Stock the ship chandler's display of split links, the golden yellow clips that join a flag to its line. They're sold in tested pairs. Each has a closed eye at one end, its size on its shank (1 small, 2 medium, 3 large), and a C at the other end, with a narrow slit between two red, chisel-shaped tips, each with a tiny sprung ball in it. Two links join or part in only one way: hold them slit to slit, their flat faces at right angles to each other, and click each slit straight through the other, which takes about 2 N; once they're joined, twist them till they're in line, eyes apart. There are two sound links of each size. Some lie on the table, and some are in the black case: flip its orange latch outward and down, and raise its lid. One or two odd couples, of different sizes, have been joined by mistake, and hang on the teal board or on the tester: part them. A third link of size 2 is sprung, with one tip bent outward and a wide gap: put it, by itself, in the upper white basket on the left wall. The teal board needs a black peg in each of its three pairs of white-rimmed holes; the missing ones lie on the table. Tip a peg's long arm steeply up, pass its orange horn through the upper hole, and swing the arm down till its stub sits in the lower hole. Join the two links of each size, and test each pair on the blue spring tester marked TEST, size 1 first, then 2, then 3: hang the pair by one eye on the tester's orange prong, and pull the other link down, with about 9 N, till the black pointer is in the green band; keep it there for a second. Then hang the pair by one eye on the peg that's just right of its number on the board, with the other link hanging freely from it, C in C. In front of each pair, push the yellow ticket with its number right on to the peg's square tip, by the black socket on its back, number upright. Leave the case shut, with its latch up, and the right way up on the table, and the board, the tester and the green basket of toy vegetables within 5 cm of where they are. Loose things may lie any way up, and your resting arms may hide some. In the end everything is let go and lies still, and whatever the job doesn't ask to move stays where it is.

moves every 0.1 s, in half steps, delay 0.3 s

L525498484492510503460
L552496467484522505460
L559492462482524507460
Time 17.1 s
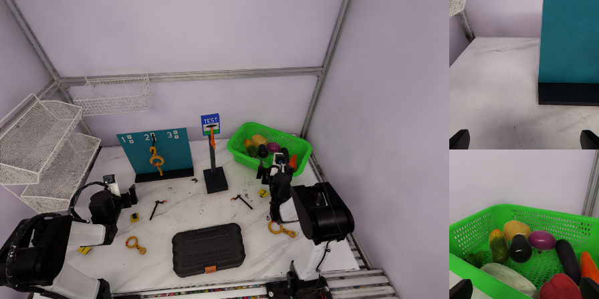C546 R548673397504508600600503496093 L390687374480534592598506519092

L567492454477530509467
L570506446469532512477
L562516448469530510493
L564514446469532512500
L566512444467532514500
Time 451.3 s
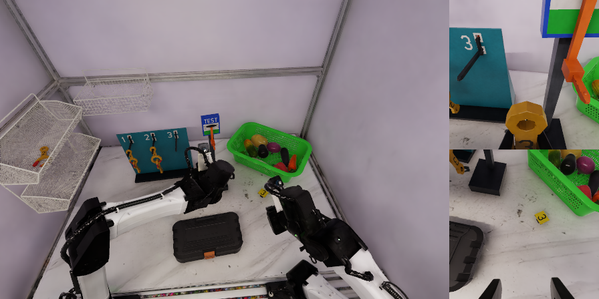C546 R536654334481568571593489536042 L476650379478530593597503522015

L419498489463510490490
L424498497467510490490
L442496502473510490490
L458486505481510489490
L475480510491510489490
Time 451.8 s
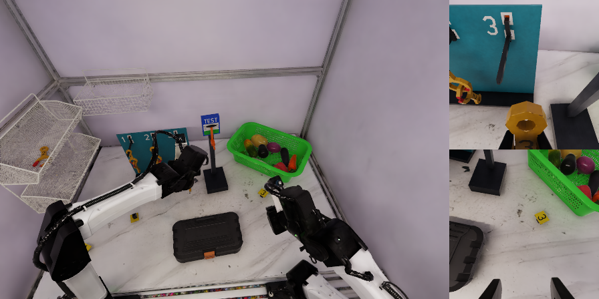C546 R536654334481568571593489536042 L458652381482553583598504519015

L491480513499508492490
L499480514502508494490
L501480516504506494490
L501480518506504494490
L501484520506502494490
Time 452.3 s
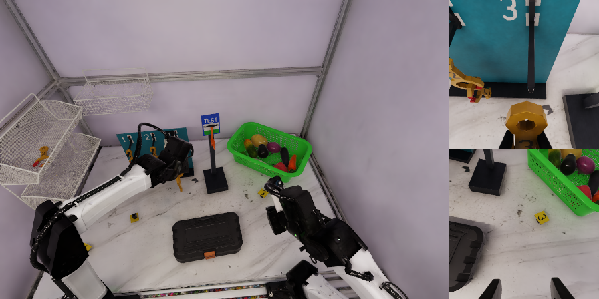C546 R536654334481568571593489536042 L450656383485564575599504516015

L503488520508502495490
L505488522508502495490
L505488520508500495490
L503486516508500495490
L503484512508500495490
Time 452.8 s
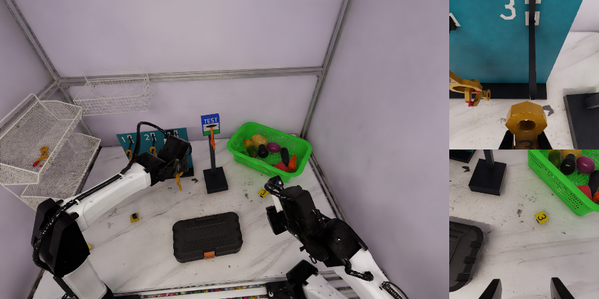C546 R536654334481568571593489536042 L450657385487565575599504514015

L503478510510500495490
L501478510508500495490
L501478508508500495490
L501480508508500497490
L500480506508500497490
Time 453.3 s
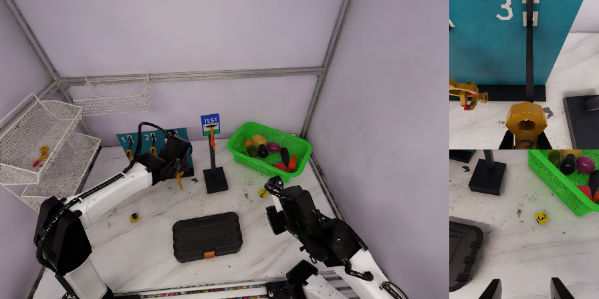C546 R536654334481568571593489536042 L450658386487565575599504514015

L500484504506500496490
L498486502
L498490500
L498492498
L498492496
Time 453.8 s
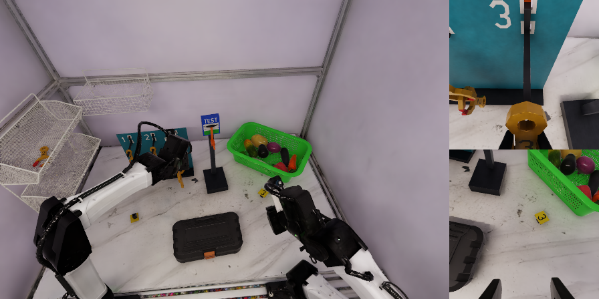C546 R536654334481568571593489536042 L450657387488563577599502514015

L498492496
L498492496
L498494496
hold
hold
L500506498
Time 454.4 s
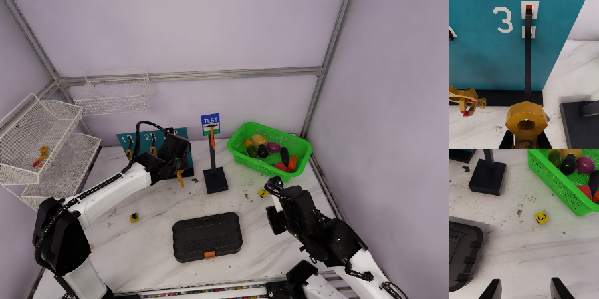C546 R536654334481568571593489536042 L450656388488562577599501514015

L500506498
L500506500
L500506498
L500506498
L500506500
L500506500
L500504500
L500506498
L498508496496500502490
L500522498494500504490
L502532502492500505490
L504546504489500507490
L504558506485500509490
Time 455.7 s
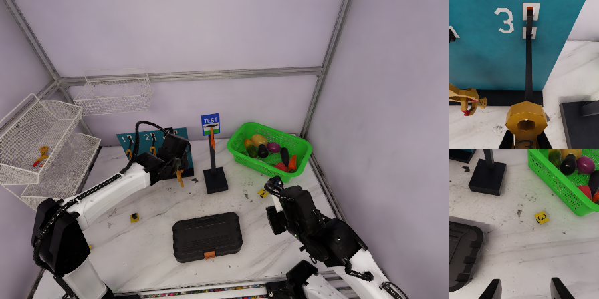C546 R536654334481568571593489536042 L450656387488562577599501514015

L504556506487500509490
L504544504489500507490
L499530508506500506490
L497530514519500509490
L495528518531500512490
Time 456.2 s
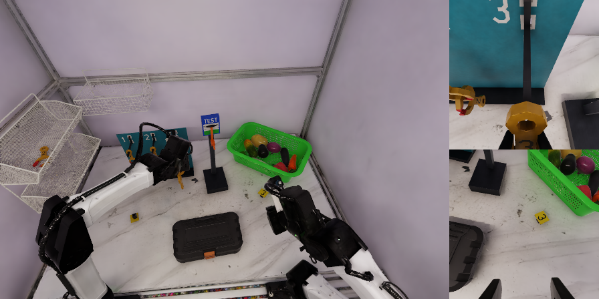C546 R536654334481568571593489536042 L450659388487564576599503514015

L495524522537500514490
L494518528539500515490
L494514534539500515490
L496512524525500512490
L496510526517498509490
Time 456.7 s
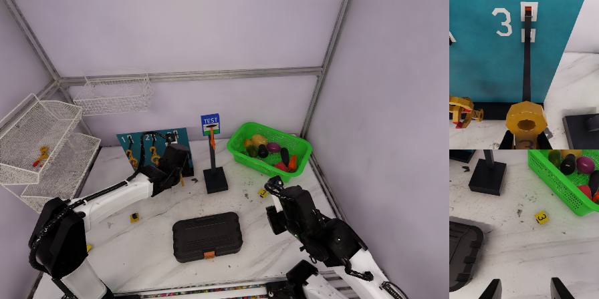C546 R536654334481568571593489536042 L450660390486548586599502515015

L496508528512498507490
L496508530510496505490
L494506530510496505490
L496504528510496505490
L496502530510498503490
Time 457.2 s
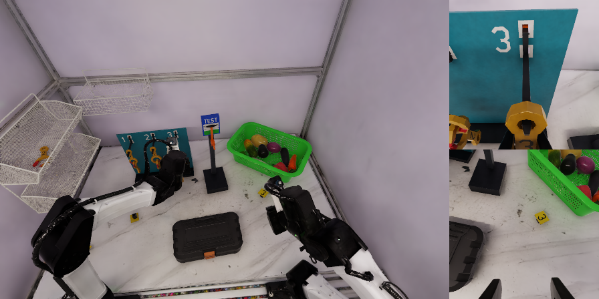C546 R536654334481568571593489536042 L449660394486535593599504514015

L496502524508498503490
L499502518506498500490
L501502514
L503504512
L503506512
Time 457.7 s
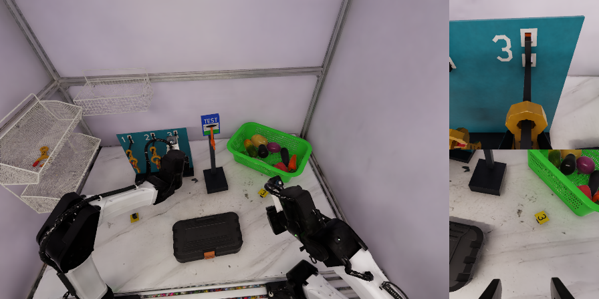C546 R536654334481568571593489536042 L448660397484531594599506515015

L503506512
L501506510
L500502506
L500502504
hold
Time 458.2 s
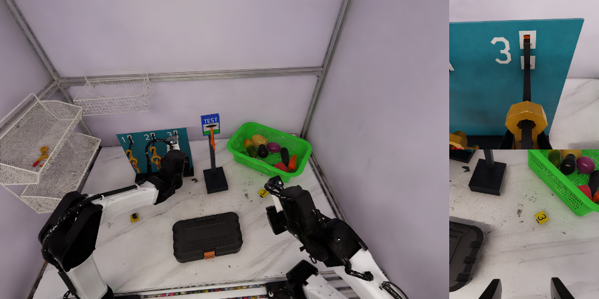C546 R536654334481568571593489536042 L448660398484529594599505515015

hold
hold
hold
hold
R503522522491496487512 L498502498500500502519
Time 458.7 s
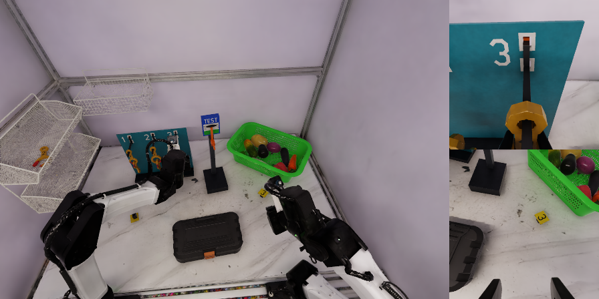C546 R536654334481568571593489536042 L449660399484528595599504515015

R505542544479490477512 L500502498500500502519
R501538540481490479507 L498502498500500502516
R493536540481482481500 L506502470
R490524537487478485500 L514504441500502498500
R493520540489478485500 L517504423
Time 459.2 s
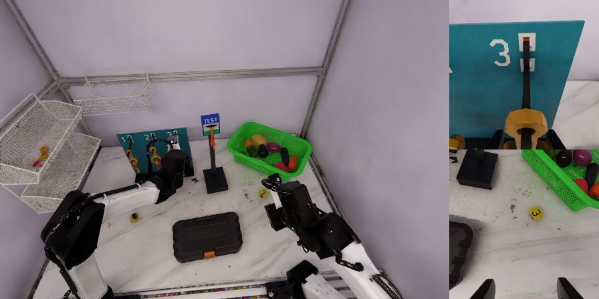C546 R539658338488574566593484534053 L449660399484528595599505515033

R493528548483478483500 L522492407
R492534554479476483500 L518476405507500492500
R493528550481478485500 L508480414505498492500
R494532554479478487500 L500488442502498494500
R496536556475476486500 L494496468
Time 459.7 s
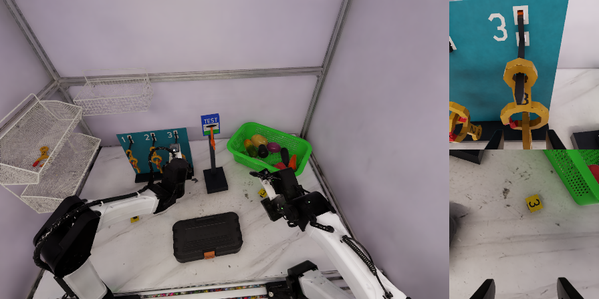C546 R539667346495584554587478544053 L451663389485530594599507514033

R497530546479480491500 L493502482
R497538546475478490500 L493504482
R497542544470476492500 L495504482
R497534540472480494500 L499502486
R500544536466480496500 L503496492
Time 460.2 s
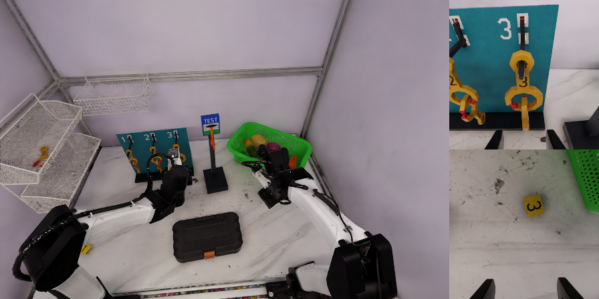C546 R540676358500593537580478555053 L452660382484528595599505515033

R500544526466478498500 L502496496
R500542528466480500500
R500532506472484500500
R498526496472486502500
R496520494474486502500
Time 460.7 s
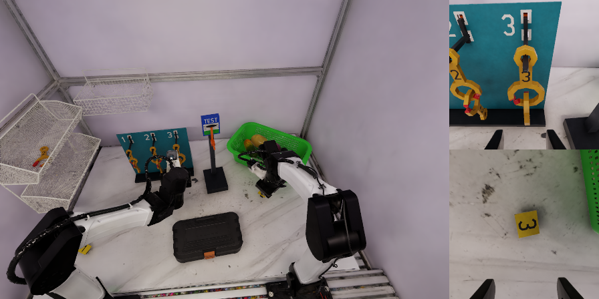C546 R541684370502597523574483565053 L451660380485529595599504515033

R498522500474488504500
R498526494474490504500
R499522486476490504500
R497518482478490503500
R497516482478492503500
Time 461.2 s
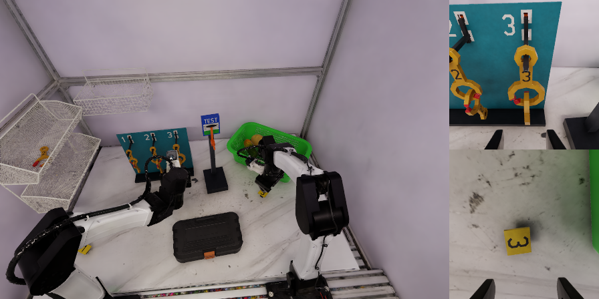C546 R541689376502599514570489571053 L451660380485529595599504515033

R497516484478492505500
R497518484476492504500
R497514478478494505500
R496510472482494503500
R496506468484496503500
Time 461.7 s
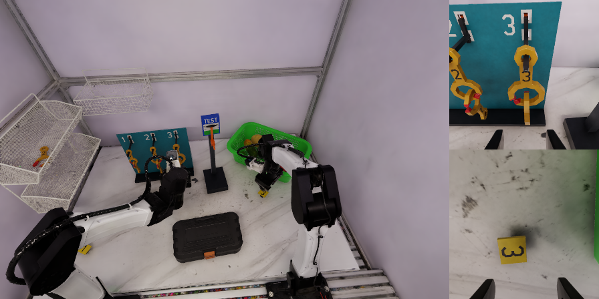C546 R542692379501600509568493573053 L451660380485529595599504515033

R496504470484496503500
R496504470484496503500
R496504470484496503500
R496504474486498503500
R497504480490498503500
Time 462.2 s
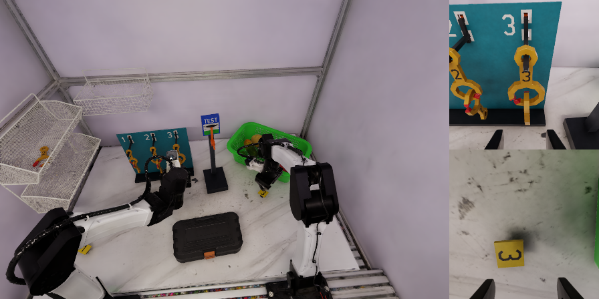C546 R542693380501600507567494574053 L451660380485529595599504515033

R499504488494500502500
R500502494
hold
hold
hold
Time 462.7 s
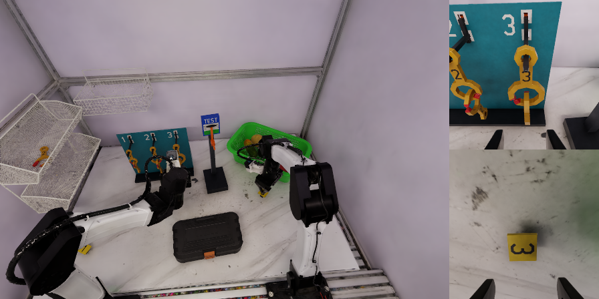C546 R541693376499600501566500575053 L451660380485529595599504515033

hold
R494520502500498500500
R488534503498498500500
R486540503
R486542501
R488538497500498500500
R488534497
R488530497
